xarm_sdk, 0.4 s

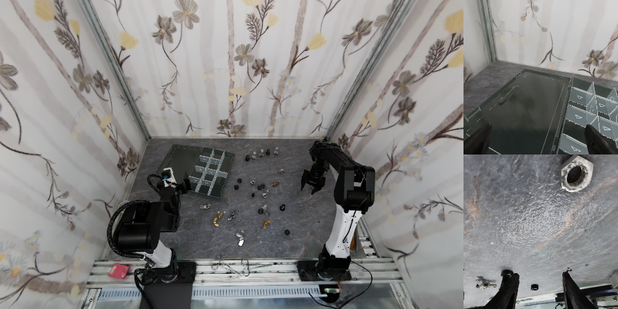R 335 -314 70, -27 13 -95, -49 -87 2, 43. L 377 323 132, 98 10 -16, 12 -98 12, 93. Camera -125 80 907, 63 -2 -77, -1 -100 2
right.set_servo_cartesian([335.3, -313.9, 70.0, 178.7, 17.3, -29.4])
right.set_gripper_position(393)
left.set_servo_cartesian([376.7, 322.7, 132.2, 142.8, -78.2, 43.6])
left.set_gripper_position(850)

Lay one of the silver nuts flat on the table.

right.set_servo_cartesian([374.1, -353.8, 62.6, 180.0, 4.8, -23.6])
right.set_gripper_position(435)
left.set_servo_cartesian([376.8, 322.8, 132.4, 142.7, -78.3, 43.7])
